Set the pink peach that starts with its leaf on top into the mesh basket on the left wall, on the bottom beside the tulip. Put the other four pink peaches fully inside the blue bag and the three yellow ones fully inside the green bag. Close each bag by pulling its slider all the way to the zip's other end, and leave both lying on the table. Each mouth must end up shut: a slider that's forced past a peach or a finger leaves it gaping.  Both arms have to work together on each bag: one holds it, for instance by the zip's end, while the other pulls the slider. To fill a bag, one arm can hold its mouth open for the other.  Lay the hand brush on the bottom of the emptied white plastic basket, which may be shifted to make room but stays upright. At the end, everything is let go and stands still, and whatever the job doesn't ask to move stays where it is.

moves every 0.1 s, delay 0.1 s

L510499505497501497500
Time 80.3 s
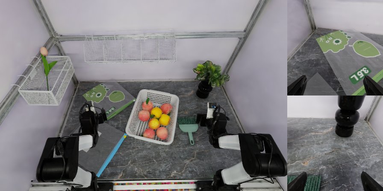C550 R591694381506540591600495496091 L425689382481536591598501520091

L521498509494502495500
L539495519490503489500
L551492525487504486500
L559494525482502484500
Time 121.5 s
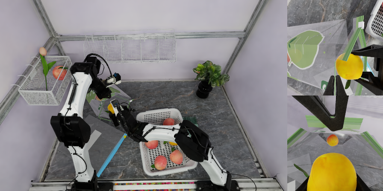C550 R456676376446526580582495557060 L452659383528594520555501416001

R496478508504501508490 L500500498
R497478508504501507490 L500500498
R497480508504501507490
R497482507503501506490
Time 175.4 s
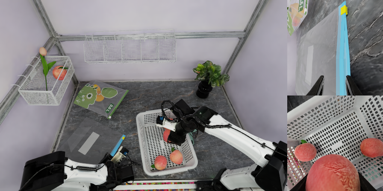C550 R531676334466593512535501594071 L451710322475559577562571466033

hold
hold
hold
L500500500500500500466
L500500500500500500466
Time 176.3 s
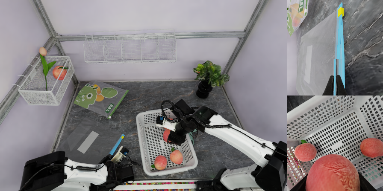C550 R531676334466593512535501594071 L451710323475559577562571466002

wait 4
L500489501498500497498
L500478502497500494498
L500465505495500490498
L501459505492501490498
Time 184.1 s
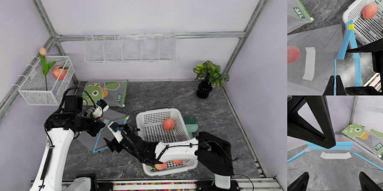C550 R458669337424526560561499579085 L451661341540582540578493437002

R544442463496500494500
R558465457488501483500
R568488455481501474500
R568518468476502464500
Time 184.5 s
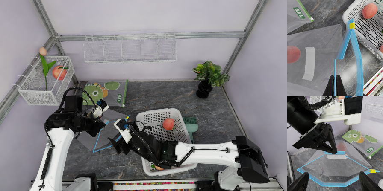C550 R469648326423529557560501580085 L451661341540582540578493437002

R567541481473502458500
R566561491469502455500
R568571494465502454500
R569569492461503457500
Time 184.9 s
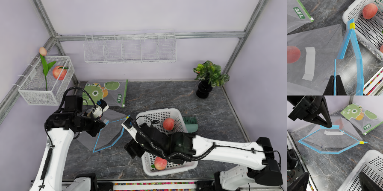C550 R486655323442568545561500579085 L451661341540582540578493437002

R568561485458504460500
R568549479456505465500
R567539475455507468500
R564530472456509472500
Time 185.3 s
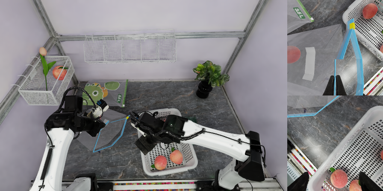C550 R500670325469593521567506574085 L451661341540582540578493437001

R560523470457511475500
R549514469464509480500
R540507471470508484500
R527499474479504489500
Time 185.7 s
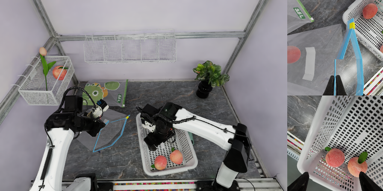C550 R515679323490599486578516561085 L451661341540582541578493437001

R519495478486502493500
R514494482491501495500
R513494485493500495500
R513495486494500495500
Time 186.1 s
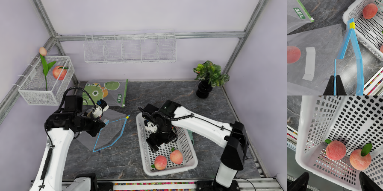C550 R517679321492597479579519559085 L451661341540582541578493437001

R513495487494500495500
R511495489495500496500
R509496491497500497500
R506497495
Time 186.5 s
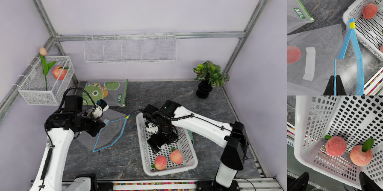C550 R519679319496597475580519558085 L451661341540582541578493437001

R504497497
R502498498
R501498499
R500498500
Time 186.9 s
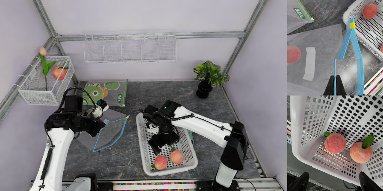C550 R520678318497596474580518557085 L451661341540582541578493437001

hold
hold
hold
hold
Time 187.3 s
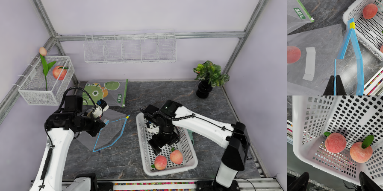C550 R520678318496597474580519558085 L451661341540582541578493437001

hold
R499507498503505498500
R498513495507510497500
R497524491514519495500
R494531489519526493500
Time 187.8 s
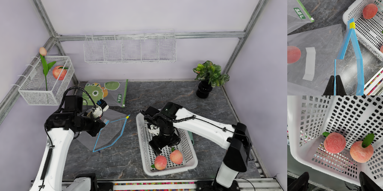C550 R521681315498598478584514553085 L451661341540582541578493437001

R492538494520528494500
R490542501520527496500
R490544509516520499500
R490543512512513501500
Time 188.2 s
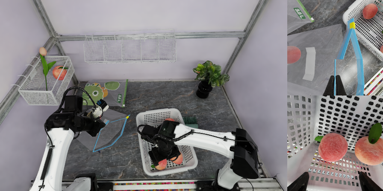C550 R522693309504600492594499535085 L451661341540582541578493437001

R489538513508508503500
R489536511506505503500
R491527509504503501500
R493519508504502500500
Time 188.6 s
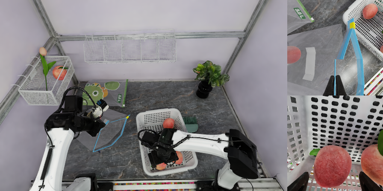C550 R520702311500600496596501530085 L451661341540582541578493437001

R495512507503501500500
R498510506503501499500
R500510504502501498500
R501509504502501497500
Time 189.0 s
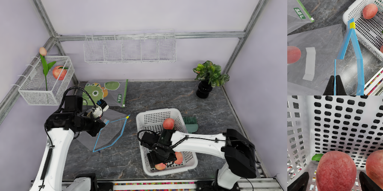C550 R519703312498600498596502529085 L451661341540582541578493437001

R501508503502501497500
R501506502
R501503501
hold
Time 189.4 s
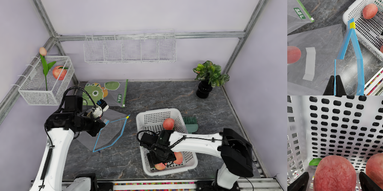C550 R519705313500600499596500528085 L451661341540582541578493437001

hold
hold
hold
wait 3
R500500499499499500460
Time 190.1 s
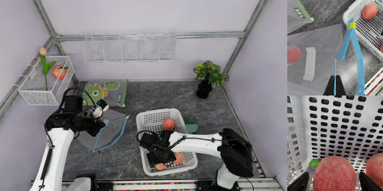C550 R519705313501600500596499528085 L451661341540582541578493437001

R500500499499500500460
R500500499499500500477
R500500499499500500482
R500499499499499500482
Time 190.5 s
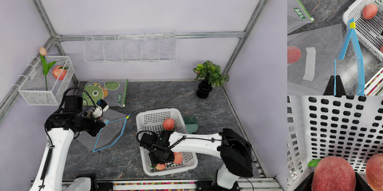C550 R519705313501600499596499528064 L451661341540582541578493437001

R500499499499500500482
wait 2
R500487500
R500474500
R499453500
R499437500
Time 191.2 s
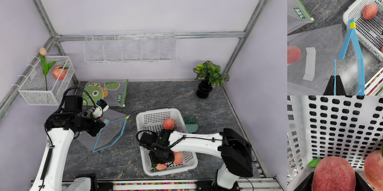C550 R519703313502600498596498528064 L451661341540582541578493437001

R498425501503498503490
R498419500504496504490
R489434502513488509490
R481451504521481514490
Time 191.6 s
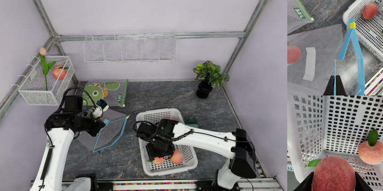C550 R513679314495600502595504531064 L451661341540582541578493437001

R472464507528476518490
R461465514532475523490
R450460519536476527490
R444454521539478529490
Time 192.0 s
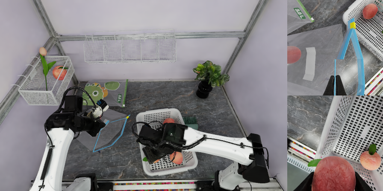C550 R507673313480596519585508552064 L451661341540582541578493437001

R441445520541480532490
R440437519542482534490
R438433522543486536490
R435429526543490538490
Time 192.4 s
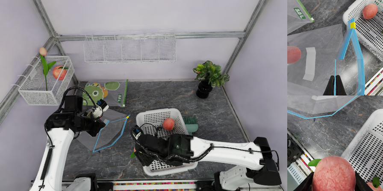C550 R491664315449575542566503575064 L451661341540582541578493437001

R433437536538495539490
R432444545533498539490
R437460546526500533490
R447472545520502528490
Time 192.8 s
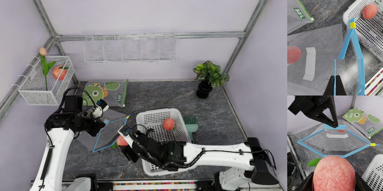C550 R472658324429545555560497580063 L451661341540582541578493437001

R459479535515501523490
R465483528511500521490
R475490520509500518490
R482497514507500515490
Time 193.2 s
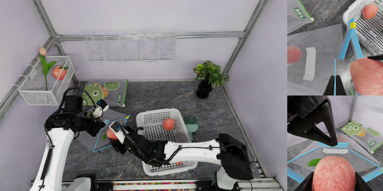C550 R462663332426534559561496579063 L451661341540582541578493437001

R486502511505500513490
R487509512503500510490
R486509515502500508490
R486509516500501506490
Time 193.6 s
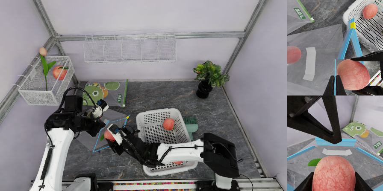C550 R458672335425531559561496579063 L451661341540582541578493437001

R489496512501501507490
R491484509502501509490
R492475507502500510490
R493473507502501511490
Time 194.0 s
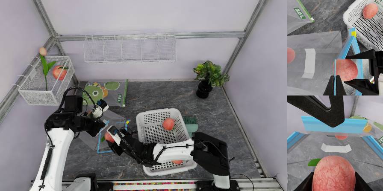C550 R457679337426534558561495579063 L451661341540582541578494437001

R493474507502501510490
R493474507502501510490
R494476506502501510490
R496482505502501508490
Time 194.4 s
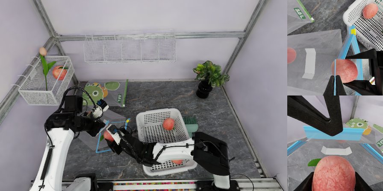C550 R456676337425531559561497579063 L451661341540582541578494437001

R498490502501500505490
R499494501
hold
hold
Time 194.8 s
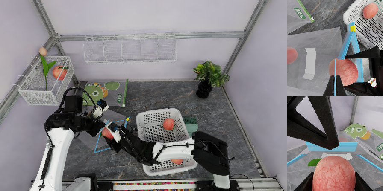C550 R455673338424526559561499579063 L451661341540582541578494437001

hold
hold
R501500499500500499523
R501500500500500499523
R501500500500500499518
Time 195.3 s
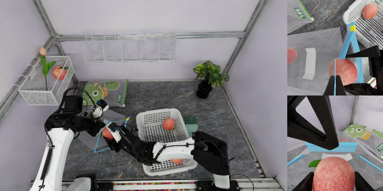C550 R455673338424526559561499579084 L451661341540582541578493437001

hold
hold
hold
hold
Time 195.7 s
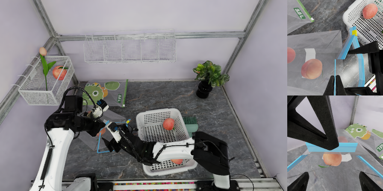C550 R455673338424526559561499579085 L451661341540582541578493437001

hold
R506490495501500501500
R512479491
R520464484502500502500
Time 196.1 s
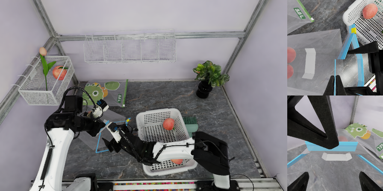C550 R455672338424526559561499579085 L451661341540582541578493437001

R528456479
R536456471499501497500
R541462465496501492500
R552481459489501482500
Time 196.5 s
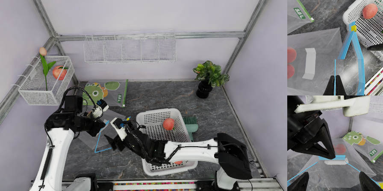C550 R464651331422521559561502580085 L451661341540582541578493437001

R562499456483501474500
R568526468477505466500
R572546480473509461500
R576566492471514457500
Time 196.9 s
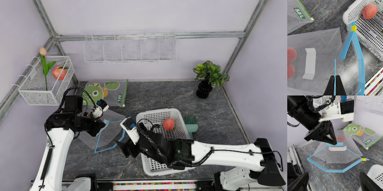C550 R481644321429545554562504579085 L451661341540582541578493437001

R579577495469516455500
R583573497468519457500
R582566495467521459500
R581559489467522461500
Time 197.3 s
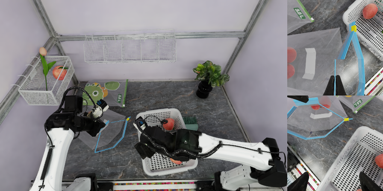C550 R502661322461581545575500566085 L451661341540582541578493437001

R581552485467523463500
R578543482469523465500
R574535481471522467500
R560525481477518472500
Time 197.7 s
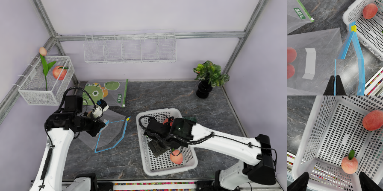C550 R522673322497597523588491547085 L451661341540582541578493437001

R549519482481514477500
R533511485487509484500
R522508488491505488500
R515506490494502491500
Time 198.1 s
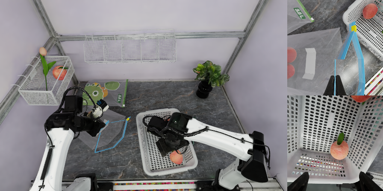C550 R531676320511599511591486538085 L451661341540582541578493437001

R512506492495501492500
R511506493496500492500
R510506494496500492500
R509505495497500494500
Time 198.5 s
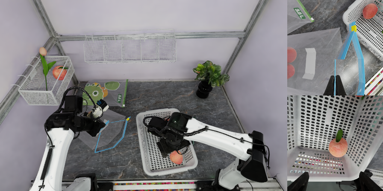C550 R532677319514599509591484538085 L451661341540582541578493437001

R507503496498500496500
R504501497
R503501498
R502501499
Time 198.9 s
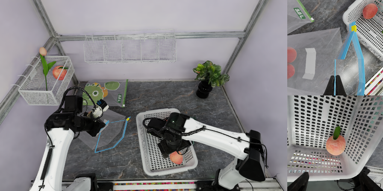C550 R534677318518598506591481538085 L451661341540582541578493437001

hold
hold
hold
hold
hold
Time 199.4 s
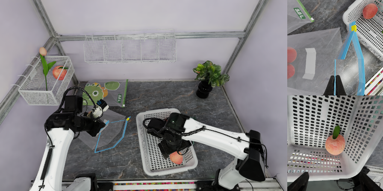C550 R534678318518598506590481538085 L451661341540582541578493437001

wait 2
R502512501
R505524502
R508540504
R506547508502501504500
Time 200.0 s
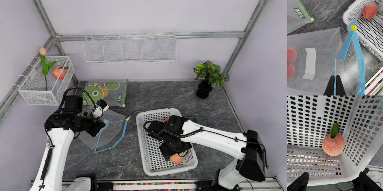C550 R538685316523597503590477538085 L451661341540582541578493437001

R501546511503500506500
R496543512504499507500
R491535513505498508500
R491531513504498507500
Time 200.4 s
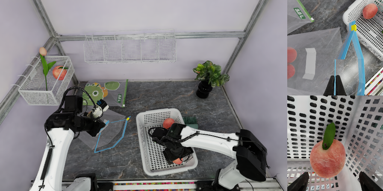C550 R543700317524597503590477537085 L451661341540582541578493437001

R490520511503498506500
R491511510503498505500
R491505507502498504500
R494503505501499503500
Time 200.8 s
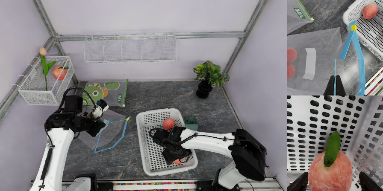C550 R541705318520598505591479536085 L451661341540582541578493437001

R496502504
R497502503
R498501502
R498501501
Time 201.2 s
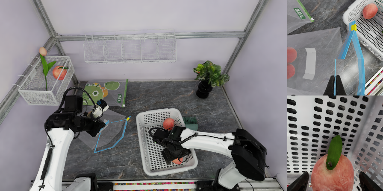C550 R540705319518598506591481537085 L451661341540582541578493437001

hold
hold
hold
hold
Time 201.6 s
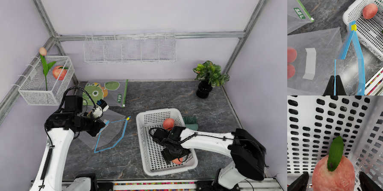C550 R540705319518598506591481537085 L451661341540582541578493437001

R500500500500500500460
R500500500500500500460
R500500500500500500477
R500500500500500500483
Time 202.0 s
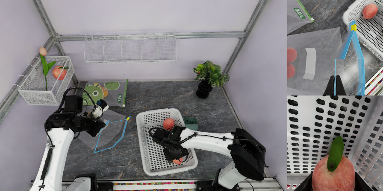C550 R540705319518598506591481537062 L451661341540582541578493437001

R500500500500500500483
R500500500500500500483
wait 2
R498487500
R496475499
R492455497
R491439496501500501490
R490428494504499504490
